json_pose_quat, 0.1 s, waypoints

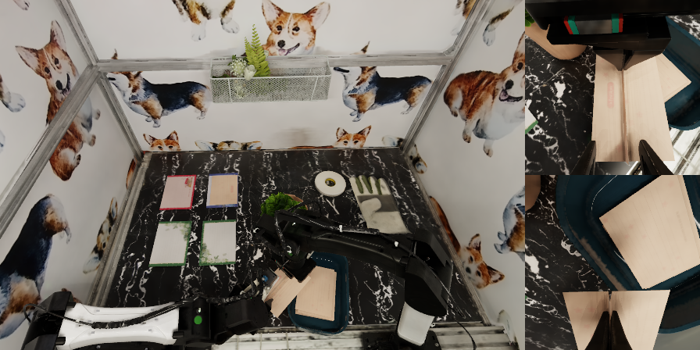R 173 -17 114, 0 -1 -100, -71 -70 1, 2. L 106 64 128, 53 -50 -68, -72 -70 -4, 41. Camera -121 66 894, 64 -1 -77, -2 -100 -1
{"right": {"position": [0.173, -0.017, 0.114], "rotation": [0.005, 0.922, -0.387, 0.000], "gripper": 0.002}, "left": {"position": [0.106, 0.064, 0.128], "rotation": [0.138, 0.843, -0.364, 0.373], "gripper": 0.041}}

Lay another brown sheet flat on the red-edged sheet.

{"right": {"rotation": [0.003, 0.922, -0.387, -0.002], "gripper": 0.000}, "left": {"position": [0.110, 0.044, 0.118], "rotation": [0.151, 0.845, -0.334, 0.390], "gripper": 0.042}}
